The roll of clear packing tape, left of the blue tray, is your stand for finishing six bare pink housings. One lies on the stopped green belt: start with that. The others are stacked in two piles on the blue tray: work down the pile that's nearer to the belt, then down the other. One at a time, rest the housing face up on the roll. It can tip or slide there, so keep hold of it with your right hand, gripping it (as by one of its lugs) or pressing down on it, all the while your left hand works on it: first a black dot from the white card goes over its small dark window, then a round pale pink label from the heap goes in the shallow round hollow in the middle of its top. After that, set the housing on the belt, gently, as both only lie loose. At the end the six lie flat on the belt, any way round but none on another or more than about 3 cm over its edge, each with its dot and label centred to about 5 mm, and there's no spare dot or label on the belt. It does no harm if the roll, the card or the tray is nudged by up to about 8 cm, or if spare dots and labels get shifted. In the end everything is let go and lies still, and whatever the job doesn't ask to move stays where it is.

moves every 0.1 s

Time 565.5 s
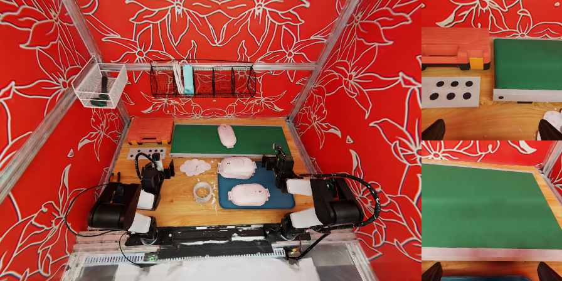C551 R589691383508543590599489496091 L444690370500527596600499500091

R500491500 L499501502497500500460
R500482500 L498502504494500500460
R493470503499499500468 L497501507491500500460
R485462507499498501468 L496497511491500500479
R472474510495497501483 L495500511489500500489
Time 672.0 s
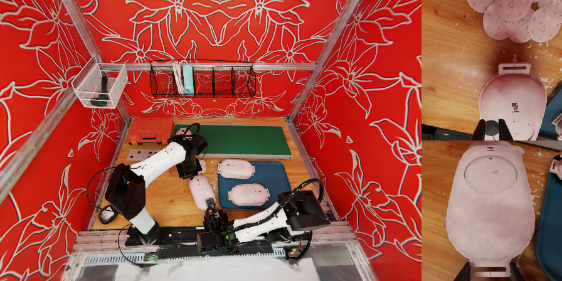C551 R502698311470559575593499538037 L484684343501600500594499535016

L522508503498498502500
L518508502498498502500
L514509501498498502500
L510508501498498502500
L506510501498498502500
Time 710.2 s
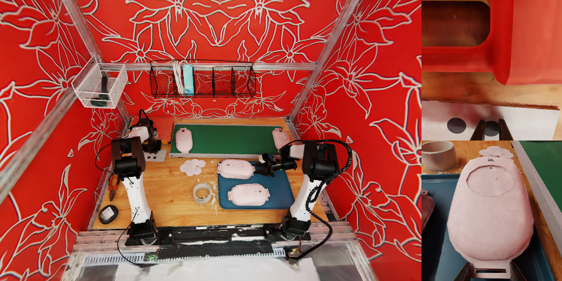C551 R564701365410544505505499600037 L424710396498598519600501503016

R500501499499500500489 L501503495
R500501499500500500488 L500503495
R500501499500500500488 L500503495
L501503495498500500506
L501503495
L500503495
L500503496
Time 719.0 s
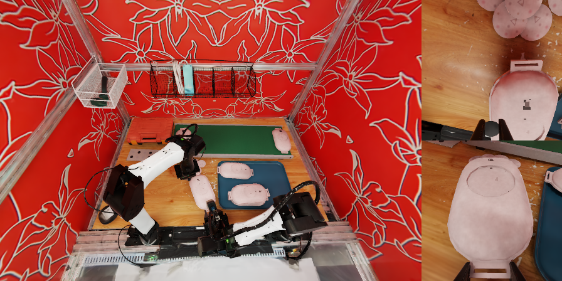C551 R502698311469550581593497537037 L481684342500600498594501534016

L525508510
L523509507
L520509507
L516508506
L513508505
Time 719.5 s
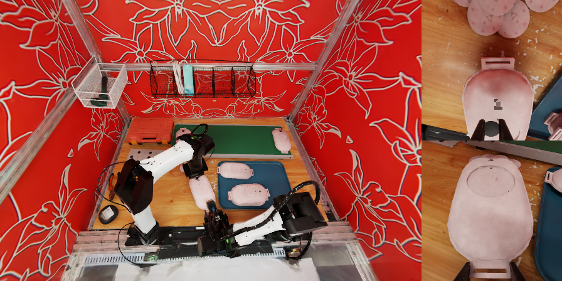C551 R502698311469550581593497538037 L489685343499600498594501535016

L508509505
L504511504
L502512504
L501513503
L500514502
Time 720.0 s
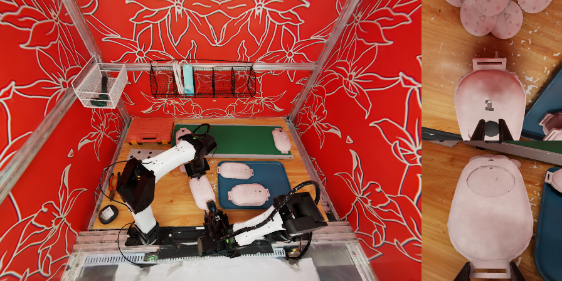C551 R502698311469550581593497538037 L491685344501600500593500536016

L499515501
L498516500
L498517499498499502500
L497517499498499502500
L497516499498499502500
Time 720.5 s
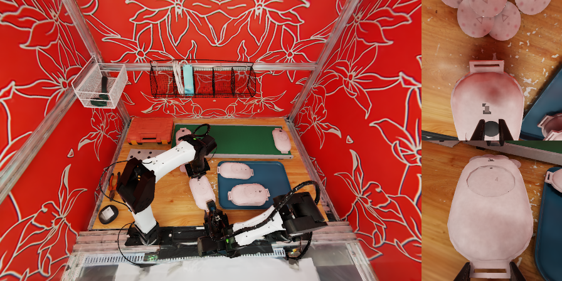C551 R502698311469550581593497538037 L491686345501600500593499536016

L497515499498499502500
L498515499498499502500
L497514499498500502500
L497514499498500503500
L497513499498500503500
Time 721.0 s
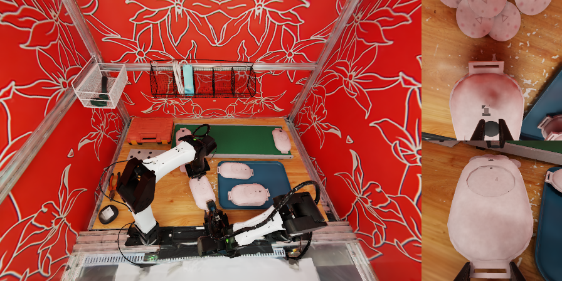C551 R502698311469550581593497538037 L492687345501600500593499536016

L497513498498500503500
L497511499498500502500
L498507499
L499502501
hold
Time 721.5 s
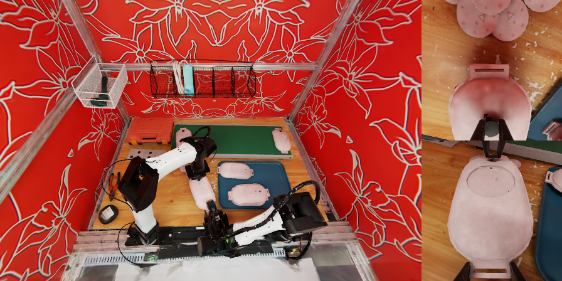C551 R502698311469550581593497538037 L491690344500600499593501536016

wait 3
L498499501
L497498503
L497498503
L497499502
L497499502
L498499502
L498498502
L498498502
L498499502
L499499501
hold
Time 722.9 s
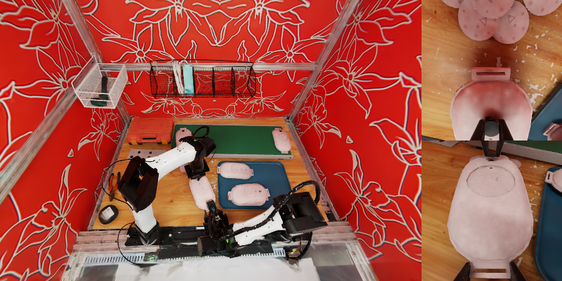C551 R502698311469550581593497538037 L490690345499600499593501536016

hold
hold
hold
L501498501
L501498501
L501498501
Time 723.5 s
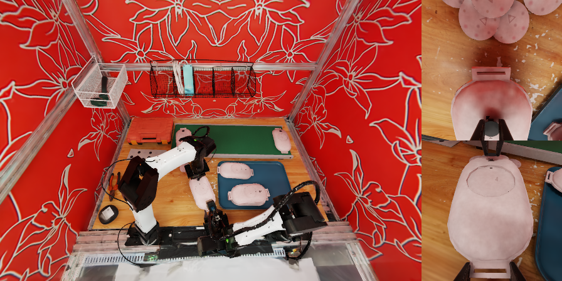C551 R502698311469550581593497538037 L490690345499600498593501536016

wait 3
L501501499
L501502498
L501502498
L501502499
L501502499500500500514
L501501499500500500511
L501502499500500500506
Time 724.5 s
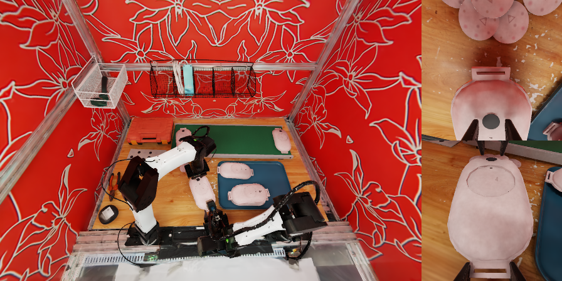C551 R502698311469550581593497538037 L490689345499600499593501536028

L501502499
L501501499
hold
L499490502500501500539
L498479504500503500539
L494483515500510501520
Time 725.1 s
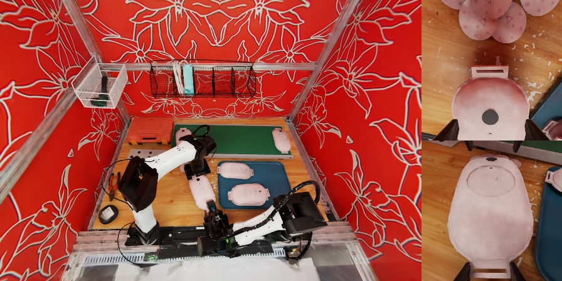C551 R502698311469550581593497538037 L491687346500600499594500534066

L490492525500517501500
L483507531499522502500
L481514532498525503500
L484513534500528502500
L488510538502529500500
